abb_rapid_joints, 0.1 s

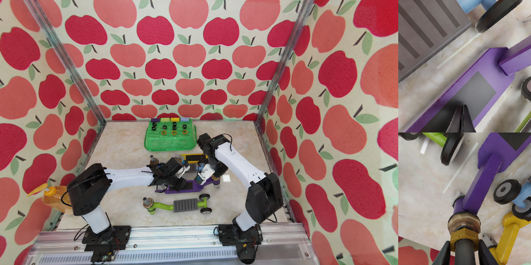R joints 30 88 77 -81 8 -99, 232 -198 145, 3 -15 -99, 79 61 -7, 30. L joints -52 101 56 -17 9 -19, 223 -29 33, 16 -47 -87, -60 -74 29, 0. Camera -142 -90 879, 66 -3 -75, -2 -100 2
T_ROB_R: MoveAbsJ [29.8,88.2,76.5,-80.8,8.4,-98.6], vmax, fine, tool0;
T_ROB_R: g_MoveTo 29.6;
T_ROB_L: MoveAbsJ [-52.4,100.7,56.2,-17.4,8.5,-19.2], vmax, fine, tool0;
T_ROB_L: g_MoveTo 0.0;

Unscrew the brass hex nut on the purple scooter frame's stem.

T_ROB_R: MoveAbsJ [29.9,88.4,76.6,-81.7,6.5,-117.4], vmax, fine, tool0;
T_ROB_R: g_MoveTo 18.4;
T_ROB_L: MoveAbsJ [-52.5,102.2,54.7,-19.9,7.6,-19.2], vmax, fine, tool0;
